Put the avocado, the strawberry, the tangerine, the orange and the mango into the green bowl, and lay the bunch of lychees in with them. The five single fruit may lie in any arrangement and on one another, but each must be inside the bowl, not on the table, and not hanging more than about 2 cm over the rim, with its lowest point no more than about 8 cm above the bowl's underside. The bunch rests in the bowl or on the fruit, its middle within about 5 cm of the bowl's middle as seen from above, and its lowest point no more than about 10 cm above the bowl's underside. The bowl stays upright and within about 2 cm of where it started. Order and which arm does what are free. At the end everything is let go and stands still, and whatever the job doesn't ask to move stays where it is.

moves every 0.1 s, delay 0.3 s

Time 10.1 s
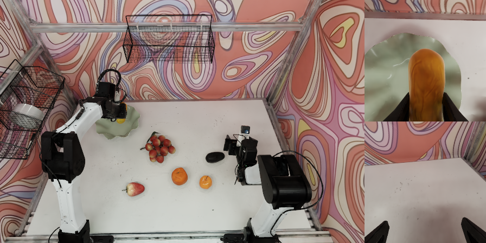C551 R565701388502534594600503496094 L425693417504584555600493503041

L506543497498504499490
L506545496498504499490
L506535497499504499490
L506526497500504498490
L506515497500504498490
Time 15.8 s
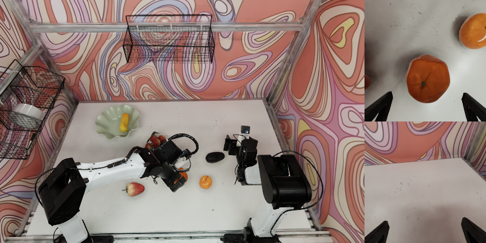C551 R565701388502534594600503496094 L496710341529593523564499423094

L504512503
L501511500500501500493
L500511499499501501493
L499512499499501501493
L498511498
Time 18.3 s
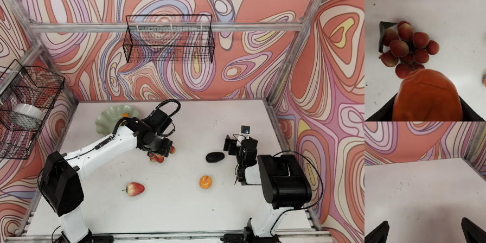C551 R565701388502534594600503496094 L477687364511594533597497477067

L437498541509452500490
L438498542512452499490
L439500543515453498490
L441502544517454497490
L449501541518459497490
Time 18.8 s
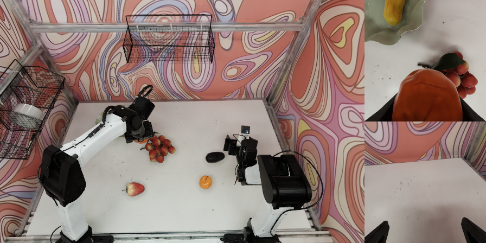C551 R565701388502534594600503496094 L454687379490592537594496534067

L456500537518464498490
L467496528516472498490
L475494522513479499490
L483491515510486500490
L487491509507490501490
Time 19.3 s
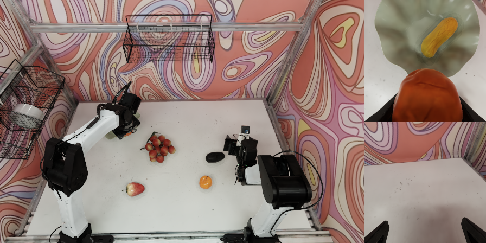C551 R565701388502534594600503496094 L434692394472587542564484575067

L490491506505493502490
L490492504503495502490
L491492503503495502490
L491492503503496502490
L492493503502496502490
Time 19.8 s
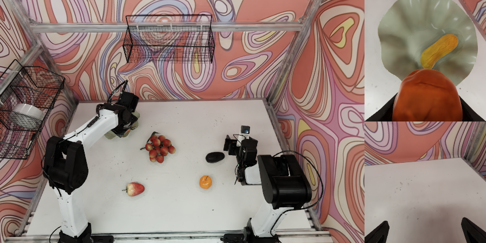C551 R565701388502534594600503496094 L431692396470585544557479579067

L494495502501497502490
L496497500
L498501497
L499504496
L500503497
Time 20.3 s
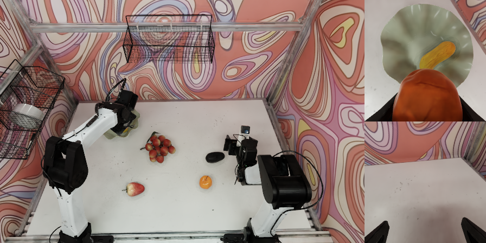C551 R565701388502534594600503496094 L429689398467582547554476580067

L500503498
L500502499
hold
hold
hold
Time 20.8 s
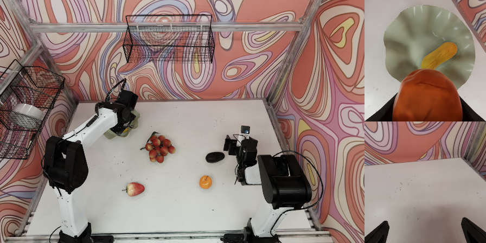C551 R565701388502534594600503496094 L429690397466583545554478581067

L498501503
L495502507
L486502518
L480501527
L473500537
L471501542501503498490
L473504544500505498490
L475506542499506498490
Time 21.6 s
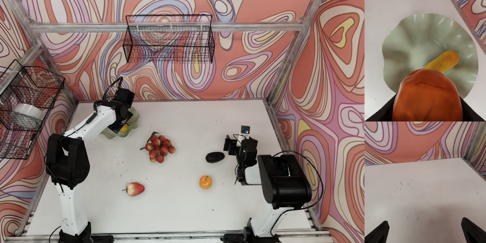C551 R565701388502534594600503496094 L423691403464582544552479583067

L483513532499506498490
L490518523499506498490
L500529512499506498490
L506536511501505497490
L508538509502505497490
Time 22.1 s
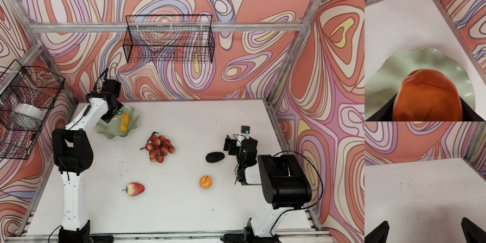C551 R565701388502534594600503496094 L408696418463582543551480583067

L507540507502504497490
L507531507503504497490
L507520508504503497490
L507508509504503497490
L506502509504503497490
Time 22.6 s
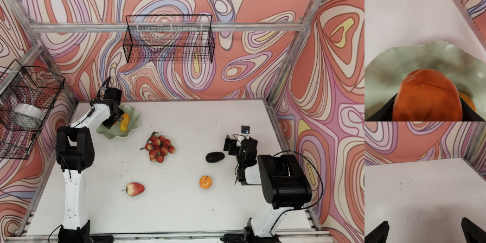C551 R565701388502534594600503496094 L408709419464584541553482583067

L506502506502503497490
L506503504502503497490
L506503504501503498490
L506503503501503498490
L505503502501502498490
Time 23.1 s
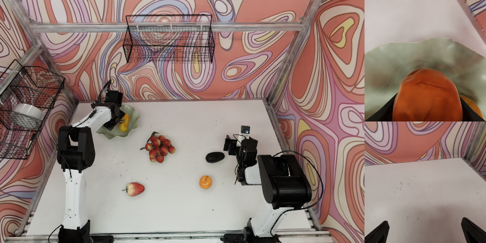C551 R565701388502534594600503496094 L408711420464583543553480582067

L504503501
L503502500500501499519
L502499500500501500519
L501499500500500500517
hold
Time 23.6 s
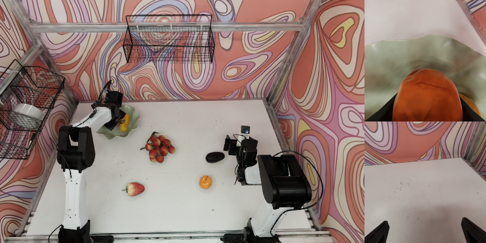C551 R565701388502534594600503496094 L409712421467583545554478581068

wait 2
L499488498
L498476497
L496453494
L495429494
L499414489502503500500
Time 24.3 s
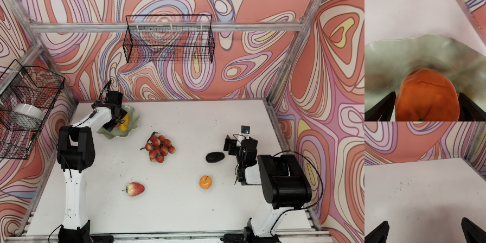C551 R565701388502534594600503496094 L409712421467583545555478581085

L504408481501505500500
L524425465496512502500
L544445453492519503500
L561467442487526504500
L572480437485532504500
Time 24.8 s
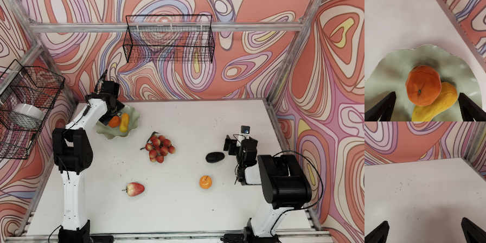C551 R565701388502534594600503496094 L409694418468584544557480580085

L571485438485535504500
L566485439487535504500
L564484441489537503500
L565484440490538502500
L566485440491539501500
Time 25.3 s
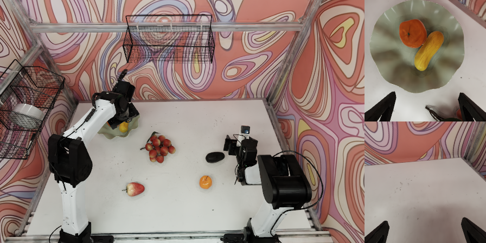C551 R565701388502534594600503496094 L435686399479589540582494557085

L565487440492540501500
L565491440493541501500
L564494441494541500500
L564498441496542499500
L564502442498542498500
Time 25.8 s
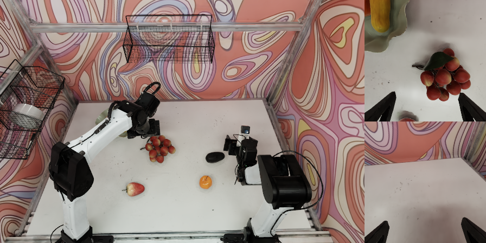C551 R565701388502534594600503496094 L464685378496594534599501510085

L565504445501542496500
L567504448503542494500
L567506452505541492500
L567509455506541491500
L559510462506536492500
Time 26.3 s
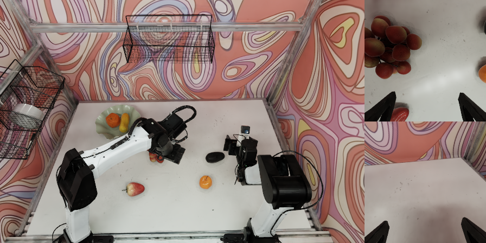C551 R565701388502534594600503496094 L491691355511596525590501456085

L552512469506531493500
L539512479505523494500
L528511484504517496500
L517504492503511496500
L512499496502506497500
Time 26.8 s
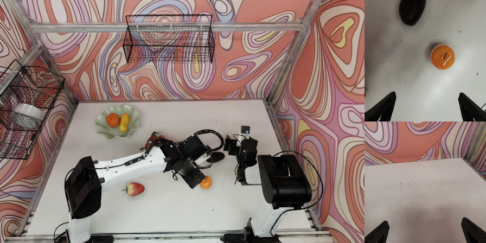C551 R565701388502534594600503496094 L515697337529593521558500418085

L507498498501503497500
L505499498
L505499497
L504499497
L504499497
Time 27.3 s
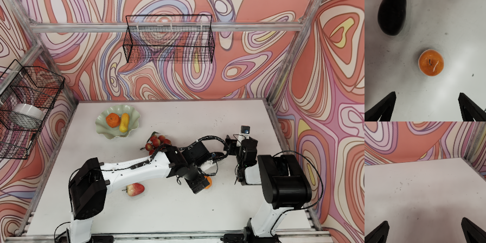C551 R565701388502534594600503496094 L519699335532592520551501414085

L503499498
hold
hold
hold
hold
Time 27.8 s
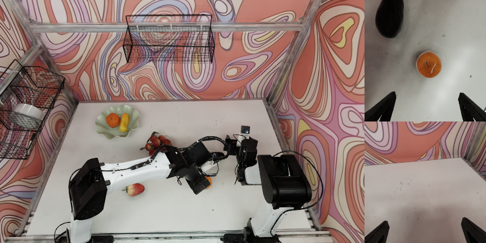C551 R565701388502534594600503496094 L520699335534592520550500414085

R501492501498501503500 L503506501
R502484502495502505500 L506512501
R503471504488505513500 L513529504
R503458507484508520500 L518543507
R504462505475513527500 L518547509
R505480497465517532500 L517541509
R506500489457521534500 L515525508
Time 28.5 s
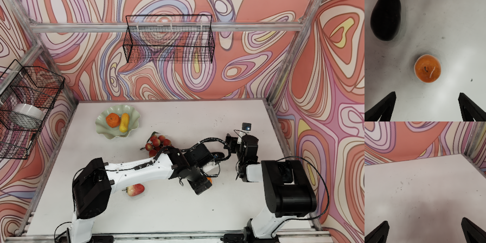C551 R565695390502539592599509494094 L522703335534592520550500413085

R506511482454523534500 L513513508
R505518478455524529500 L510503506
R504519475458523525500 L507499505
R502516473466519519500 L506497504501500499491
R502511475474515514500 L504497503500500499491
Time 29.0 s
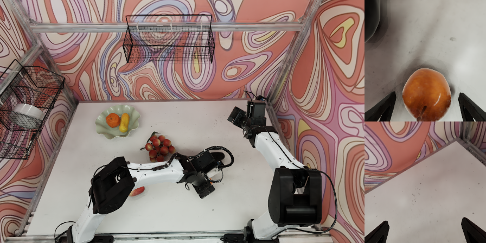C551 R566677398501564577587537468094 L526718337532593519550500413085

R502510477482510508500 L504497503500500499489
R502508482488506505500 L504496503500500499494
R502506487492503503500 L504496503501500499491
R502503492495502502500 L502497503500500500494
R502501495497501501500 L500498501500499500460
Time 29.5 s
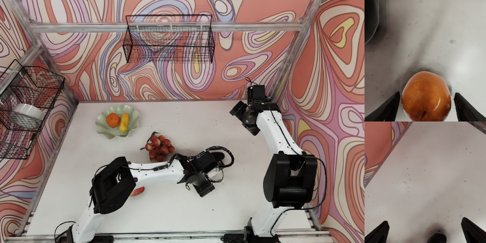C551 R567679394500584554571538441094 L527718338533592519550500413072

R502500497 L499499501500499501460
R502499498 L497500500500499501460
L498500500500499501460
L498490500500500501460
L498481500
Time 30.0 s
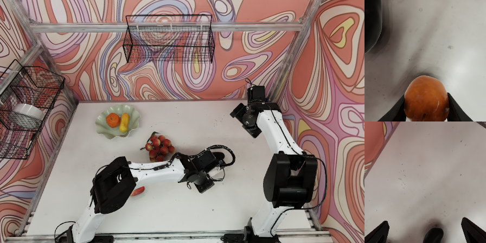C551 R567680391499587550570536438094 L528717338534592520549500413048

L495460503500499500490
L491443505
L472435515502495499490
L454430523503493498490
L436435533503491498490
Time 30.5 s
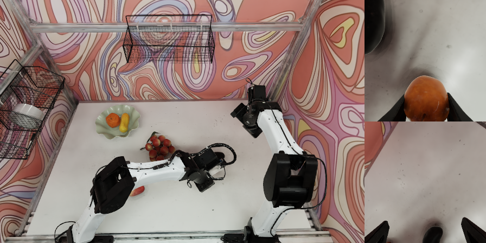C551 R567680391499587549569535437094 L528712338532593518549500413048

L427448536503490499490
L423467533502490502490
L424478530501491502490
L425484530502492501490
L425484531503492500490
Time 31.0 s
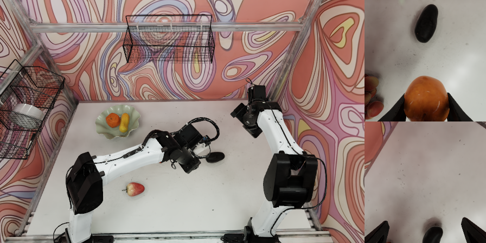C551 R567680391499587549569535437094 L510691350532591526559502420048

L426486532504492499490
L428488533504493498490
L429493533505493498490
L431495534506493497490
L433497534507493496490
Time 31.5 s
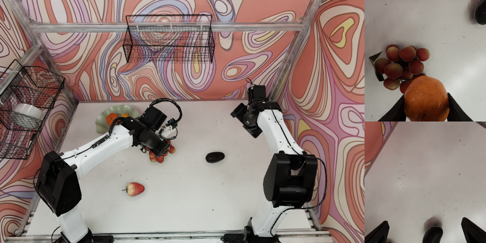C551 R567680391499587549569535437094 L475687367524592532573504432048

L435497536508494496490
L436495537509494496490
L438495537509494496490
L448497533507496496490
L458498530506497496490
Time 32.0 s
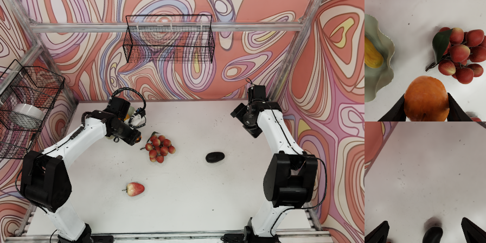C551 R567680391499587549569535437094 L444689382519590538583506445048

L474496525506500497490
L484492520506501497490
L494491514506502498490
L499492510505502498490
L501494507504502498490
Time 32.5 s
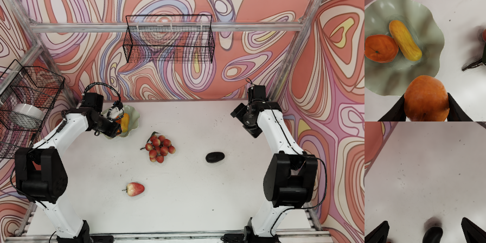C551 R567680391499587549569535437094 L426690390517589542588505453048

L501494506504501498490
L500494506504501498490
L500494506504501498490
L500495505503500499490
L500496504
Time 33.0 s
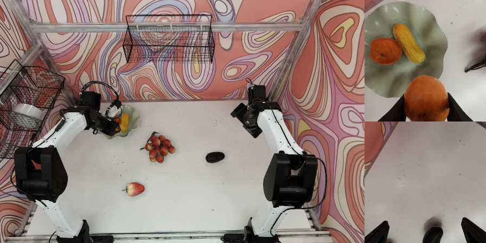C551 R567680391499587549569536437094 L425689392519588544587505452048

L501497502
L500497501
L500498500
hold
hold
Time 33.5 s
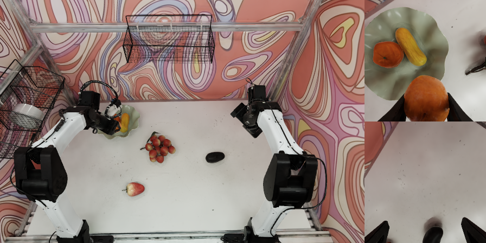C551 R567680391499587549569536437094 L425688393520587546587506452048

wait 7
L497499504
L494499507
L485501517
L477508524
L472518528497501500490
L472525526495502500490
L481531516494503500490
L490535509495503499490
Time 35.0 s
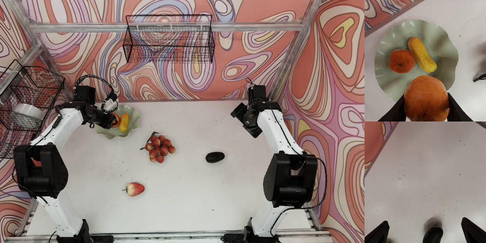C551 R567680391499587549569536437094 L419685400519584551588508454048

L498546500495503499490
L502555499497503499490
L501560497497502499490
L501559497497502500490
L500545500
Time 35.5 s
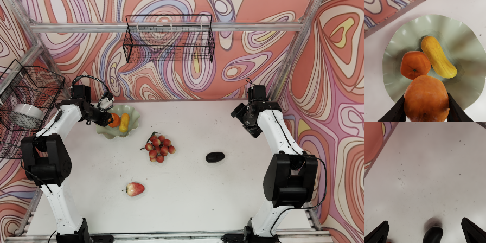C551 R567680391499587549569536437094 L413694407519585549588508453048

L500532501
L500522500
L500519498
L501520495496501499490
L501521493496501499490
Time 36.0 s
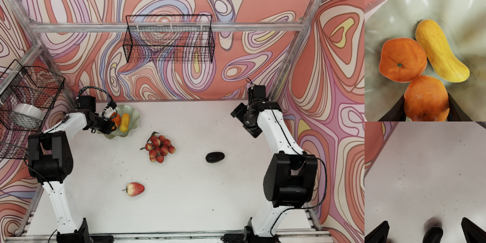C551 R567680391499587549569536437094 L413706407519585548588507452048

L501521493495501499490
L501520493495501499490
L501518493496501499490
L500512494497500500490
L499504497499500500522
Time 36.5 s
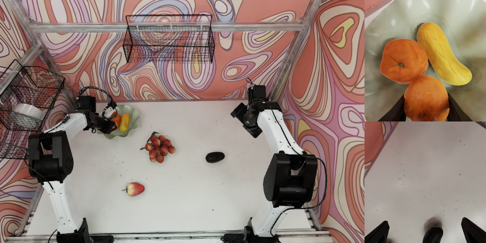C551 R567680391499587549569536437094 L413708408520585549587507452048

L499499501500500500522
L500486501500500500519
L501474501
L503451500
L505430499
